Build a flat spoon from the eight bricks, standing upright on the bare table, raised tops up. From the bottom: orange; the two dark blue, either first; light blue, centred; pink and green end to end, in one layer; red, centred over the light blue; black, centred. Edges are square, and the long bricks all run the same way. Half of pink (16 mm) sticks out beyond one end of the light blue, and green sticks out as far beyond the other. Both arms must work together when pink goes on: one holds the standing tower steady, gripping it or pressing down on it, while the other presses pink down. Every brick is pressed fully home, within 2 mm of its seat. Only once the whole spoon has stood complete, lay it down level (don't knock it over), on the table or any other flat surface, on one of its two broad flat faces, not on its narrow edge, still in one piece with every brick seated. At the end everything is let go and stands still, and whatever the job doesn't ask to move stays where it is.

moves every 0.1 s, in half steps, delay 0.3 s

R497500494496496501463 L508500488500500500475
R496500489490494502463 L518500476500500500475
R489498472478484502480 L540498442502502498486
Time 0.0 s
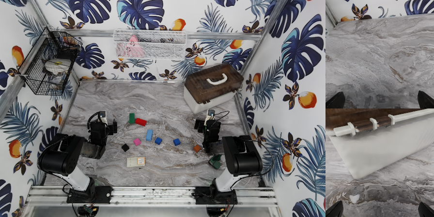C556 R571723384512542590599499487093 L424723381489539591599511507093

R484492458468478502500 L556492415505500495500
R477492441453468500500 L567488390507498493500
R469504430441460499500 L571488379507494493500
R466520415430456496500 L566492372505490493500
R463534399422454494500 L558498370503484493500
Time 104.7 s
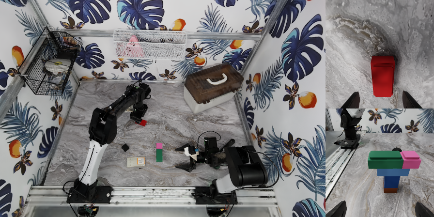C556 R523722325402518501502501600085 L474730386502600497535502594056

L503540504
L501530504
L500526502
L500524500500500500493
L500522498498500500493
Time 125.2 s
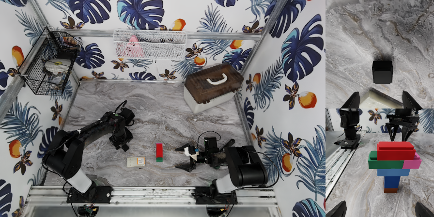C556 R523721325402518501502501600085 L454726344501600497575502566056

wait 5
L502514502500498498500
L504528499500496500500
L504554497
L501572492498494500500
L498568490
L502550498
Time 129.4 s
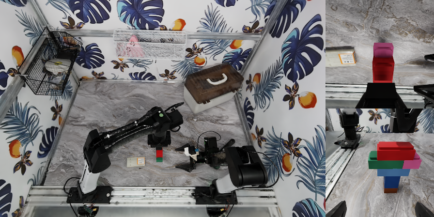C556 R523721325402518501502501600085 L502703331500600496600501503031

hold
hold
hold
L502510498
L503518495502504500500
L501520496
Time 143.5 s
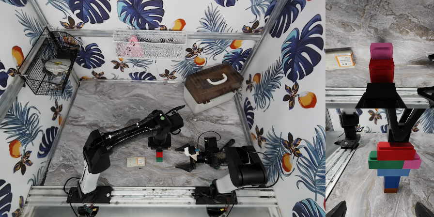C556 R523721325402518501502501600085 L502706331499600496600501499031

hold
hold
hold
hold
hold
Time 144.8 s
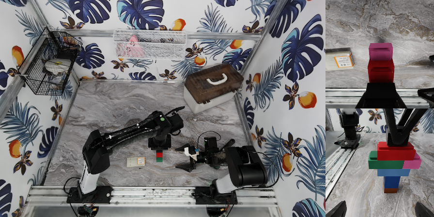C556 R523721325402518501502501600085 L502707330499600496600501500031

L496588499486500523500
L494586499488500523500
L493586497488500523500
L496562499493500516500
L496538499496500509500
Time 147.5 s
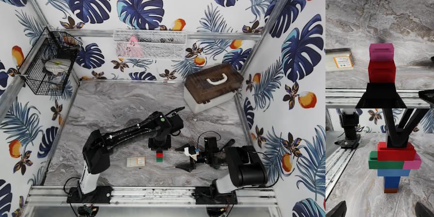C556 R523721325402518501502501600085 L502708330499600496600501500031

L502492502
L502492502
L502492502
L502492502
L500492502
L500492502
L500492502
L502492502
L500492502
L500492502
L500494500
L500494500
L500494500
L500496500
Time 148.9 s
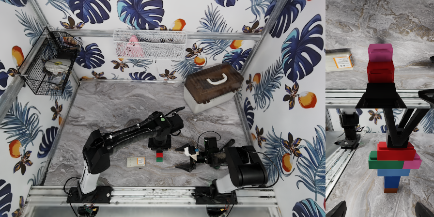C556 R523721325402518501502501600085 L503708330500600497600500499031

L498496500
hold
hold
hold
hold
L498498498
hold
hold
hold
hold
hold
hold
L498498498
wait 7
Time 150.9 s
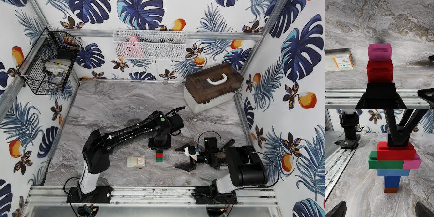C556 R523721325402518501502501600085 L503707330500600497600500499031

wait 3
L500516500497498505500
L500532500496498509500
L500552500492498514500
L500570500489500518500
L498578498487500521500
L495588497486500525500
L495586497488500523500
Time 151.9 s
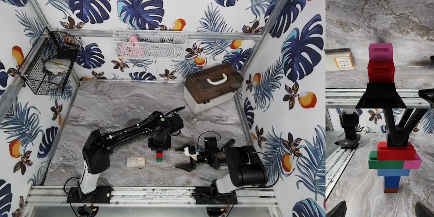C556 R523721325402518501502501600085 L502708330499600496600501499031

L491578496487500521500
L493554497492498514500
L495530497497498507500
L495516497499500504500
L495502497500500500500
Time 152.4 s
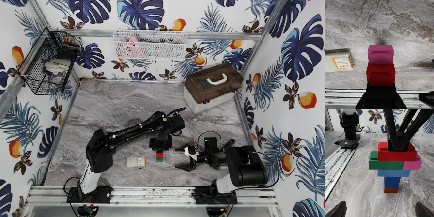C556 R523721325402518501502501600085 L503709331497600495600503499031

L496504499
L496504499
L498504500
L500504500
L500504500
L500504500
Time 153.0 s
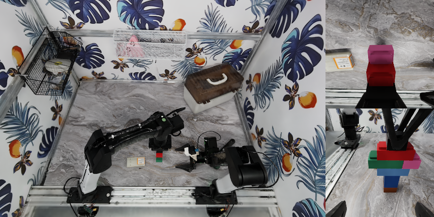C556 R523721325402518501502501600085 L502709330498600495600502499031

L500504500
L500504500
L500504500
L500504500
L500504500
L500504500
L500504500
R493492505 L500502500500500500520
R487484508 L500500500500500500520
R471466520 L500488500502500498513
R461450530 L502474502503500495500
R458446536 L502446502508500488500
R461446542500508498500 L505418503511500480500
R471456542502508498500 L497400505514500475500
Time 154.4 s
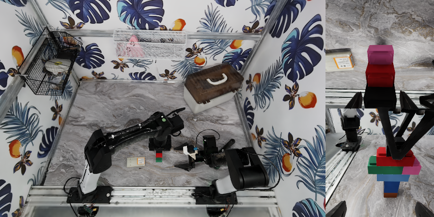C556 R520719325401517499499501600085 L502710330497600495600503499049

R480466536502508498500 L487396504516498475500
R489480526502508498500 L449418499511500482500
R493488520502508498500 L414444499506500489500
R497492515504506499500 L374476501502500498500
R497490515506504499500 L358492500500502500500
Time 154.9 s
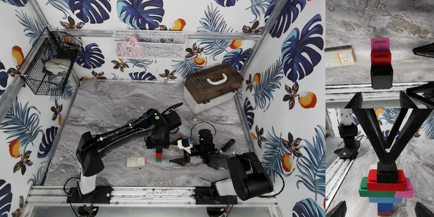C556 R514711329402517498499502600085 L501698330506600500600494499049

R496490513506504501500 L355502496498506502500
R496492513506504501500 L357506496498508502500
R498492511506504501500 L359508497498508502500
R498494509 L357510496497510505500
R499496504 L367510494497512505500
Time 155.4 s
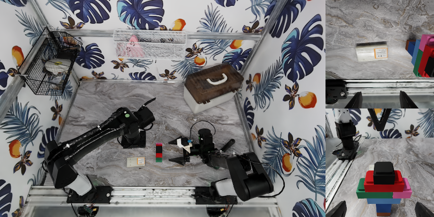C556 R514711330402518500500504600085 L473696329504600499600496503049

L377510494497514505500
L399508494499514504500
L416506497499514504500
L445502498500514502500
L461500499502514502500
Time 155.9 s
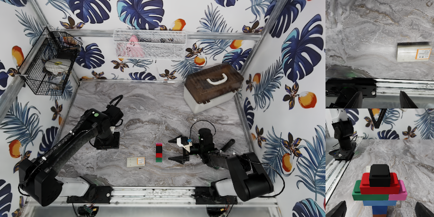C556 R514710331402518502502501600085 L444699328500600495600500505049

L482498499502512500500
L490496500504508499500
L496494503504506499500
L498494502
L498494502
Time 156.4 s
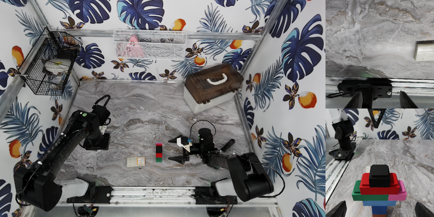C556 R514710331402518502502501600085 L434701327498600494600502501049

L498494502
L498494502
L498496502
hold
hold
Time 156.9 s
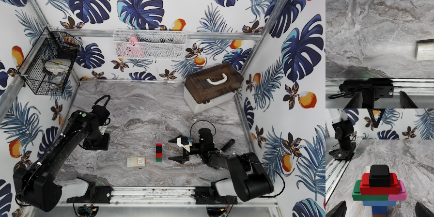C556 R514710331402518502502501600085 L434701327498600495600502499049

hold
R484504499499498496500
R467510498499498492500
R442516503500500488500
R428524509499504486500
R438524517498508488500
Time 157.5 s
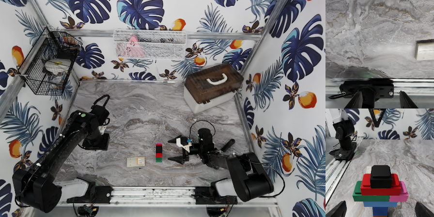C556 R512710330402518500500501600085 L434700327498600495600502499049

R455518522499512494500
R478508526502512498500
R491506520500510498500
R499506514500508498495
R500506512500506498495
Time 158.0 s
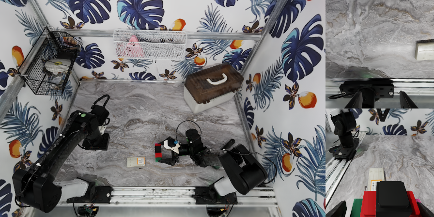C556 R501713329403524497497501600085 L434700327498600495600502499049

R499506508500504498495
R499506508
R499506506
R499506506
R501506504498502498476
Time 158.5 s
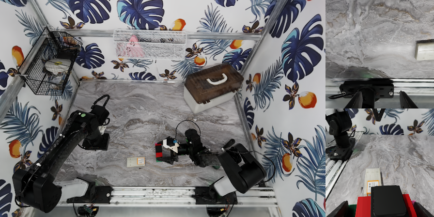C556 R500713330403525500500500600079 L434700327498600495600502499049

R500506502498502498476
R502506500498500498480
R502506498498500498480
R502494498498500498480
R502482498
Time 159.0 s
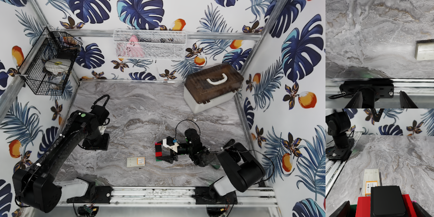C556 R500713331403524500500500600075 L434700327498600495600502499049

R500474498498500490490
R498468498499500484490
R490470500502498467490
R487482498502496453490
R491502498499496439485
R501524496497498427500
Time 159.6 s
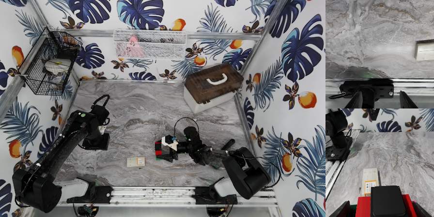C556 R499710332405530502503502600073 L434700327498600495600502499049

R511542496494500422500
R516552497493500418500
R522560500493500416500
R525558502495500418500
R529554505496498421500
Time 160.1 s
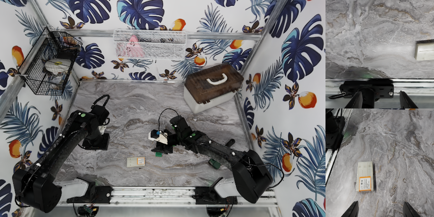C556 R493706336421561502502499600055 L434700327498600495600502499049

R531554504496498421500
R532554506496498423500
R533558504498498423500
R537560501496500423500
R538556499497500425500
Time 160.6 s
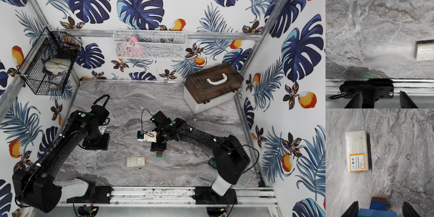C556 R492715339458591500502500600055 L434700328498600495600502499049

R536554499497502427500
R542564496497502427500
R548576493496502434500
R552588493494502442500
R553590492494504454500
